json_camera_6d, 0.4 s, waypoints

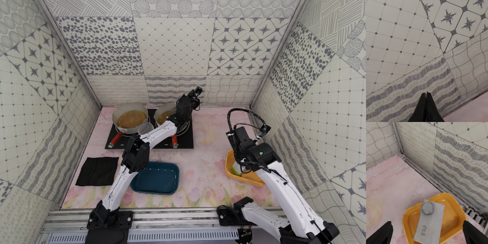R 312 103 697, 57 -9 81, 72 54 -44, 93. L 54 -172 911, 24 -79 56, 87 43 23, 4. Camera 890, 1 -63 -78
{"right": {"position": [0.312, 0.103, 0.697], "rotation": [0.396, -0.838, -0.375, 0.717, 0.538, -0.443], "gripper": 0.093}, "left": {"position": [0.054, -0.172, 0.911], "rotation": [0.424, -0.434, -0.795, 0.873, 0.430, 0.231], "gripper": 0.004}}

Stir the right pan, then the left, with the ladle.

{"right": {"position": [0.312, 0.103, 0.697], "rotation": [0.396, -0.838, -0.375, 0.717, 0.538, -0.443], "gripper": 0.093}, "left": {"position": [0.078, -0.124, 0.910], "rotation": [0.380, -0.490, -0.785, 0.892, 0.420, 0.170], "gripper": 0.000}}
